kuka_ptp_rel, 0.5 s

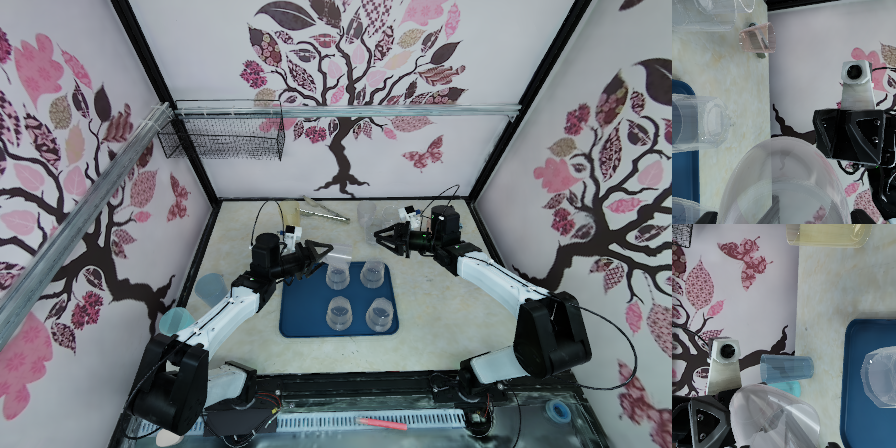R joints 15 84 56 3 -53 61, 351 -78 243, 33 91 -26, 4 -29 -96, 30. L joints -21 72 39 15 43 -69, 306 81 227, 44 -87 -23, -3 -28 96, 57. Camera -132 69 878, 64 -2 -76, -3 -100 1

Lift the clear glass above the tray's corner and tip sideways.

R: PTP_REL {A1 3.08, A2 9.69, A3 22.69, A4 -28.37, A5 20.26, A6 -26.59}
R: GRIP(39.5)
L: PTP_REL {A1 -1.20, A2 -3.59, A3 14.85, A4 -35.83, A5 -11.86, A6 29.41}
L: GRIP(16.6)
